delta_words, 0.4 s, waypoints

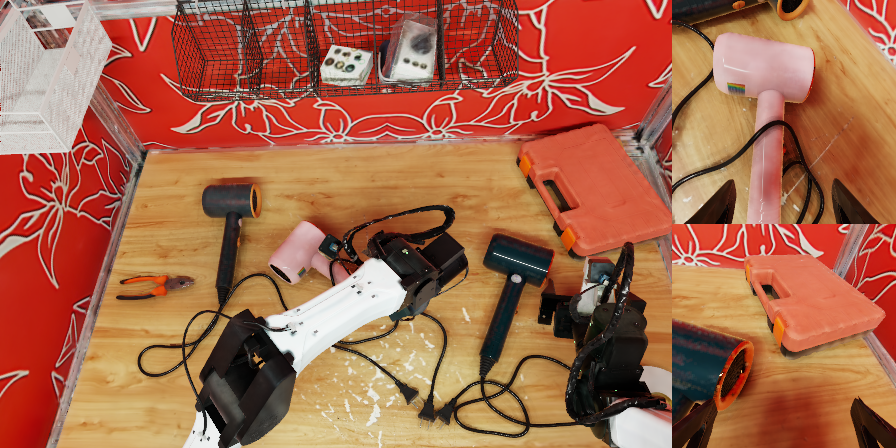R 336 779 328, 22 41 88, 97 -13 -19, 96. L -43 765 371, -45 70 55, 58 -24 78, 68. Camera 860, -9 85 52, 99 10 0

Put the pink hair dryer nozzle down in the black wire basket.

L right 4 down 57 near 5 tipnear 4 cw 1 tipleft 4 close 1
